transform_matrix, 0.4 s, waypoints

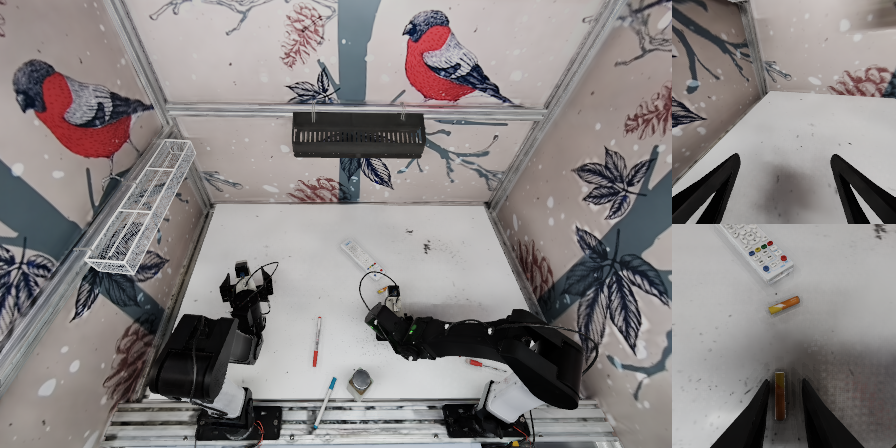R 257 -94 20, 64 -2 -77, 0 -100 2, 30. L 358 335 111, 94 30 -17, 29 -95 -7, 91. Camera -99 85 884, 64 -2 -76, -1 -100 2
right matrix: 0.772 0.005 0.636 0.257 0.020 -1.000 -0.016 -0.094 0.636 0.025 -0.772 0.020; gripper: 0.030
left matrix: 0.183 0.289 0.940 0.358 -0.022 -0.954 0.298 0.335 0.983 -0.075 -0.169 0.111; gripper: 0.091

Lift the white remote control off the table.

right matrix: 0.802 0.106 0.588 0.281 0.109 -0.994 0.030 -0.076 0.587 0.040 -0.809 0.079; gripper: 0.046
left matrix: 0.183 0.289 0.940 0.358 -0.022 -0.954 0.298 0.335 0.983 -0.075 -0.168 0.111
